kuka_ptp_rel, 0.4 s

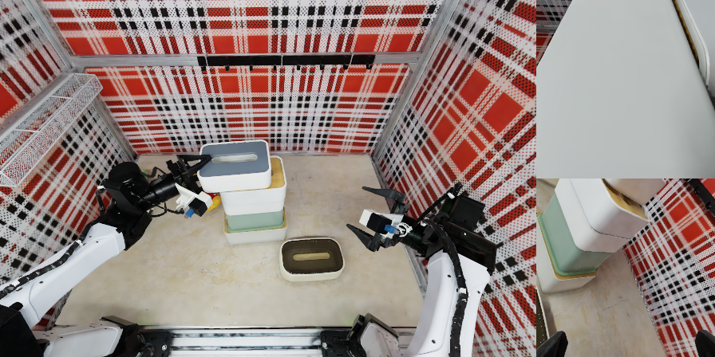R joints -35 60 61 -65 -72 -107, 247 -284 317, 68 69 -27, 63 -35 69, 95. L joints -15 75 51 26 40 89, 361 90 344, 56 -83 1, 1 -1 -100, 60. Camera -53 -65 795, 64 0 -77, -1 -100 -1

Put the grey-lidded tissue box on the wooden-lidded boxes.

R: PTP_REL {A1 0.02, A2 -0.07, A3 -0.05, A4 -0.07, A5 -0.10, A6 -0.06}
R: GRIP(95.2)
L: GRIP(77.1)
